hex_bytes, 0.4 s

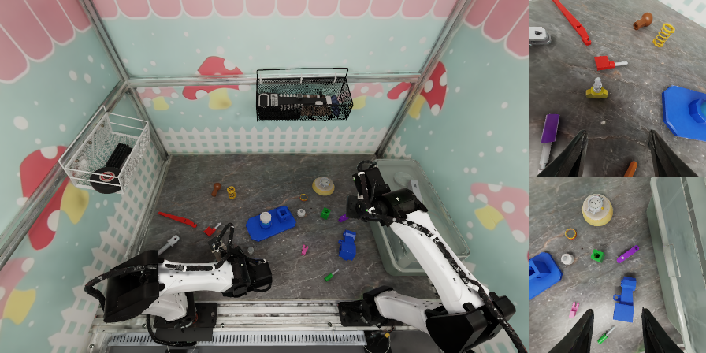R 306 653 388, 10 87 49, 98 -2 -17, 46. L -131 802 295, -30 61 73, 82 -22 52, 60. Camera 883, 0 78 63, 100 0 0

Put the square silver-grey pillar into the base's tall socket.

8C8A957708137A782482772A78097298E8C1904598
